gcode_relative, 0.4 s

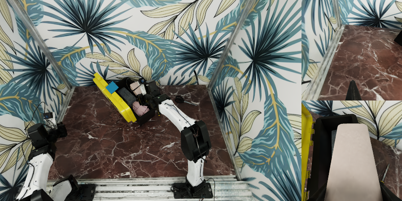R 487 -44 209, 67 38 -64, 50 -87 1, 67. L 312 411 181, 86 14 -48, 17 -99 0, 0. Camera -86 -82 925, 60 -1 -80, -1 -100 0

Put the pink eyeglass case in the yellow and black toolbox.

T1 G91 G1 X12.5 Y15.9 Z-21.9 A-0.8 B1.4 C2.6 S56.6
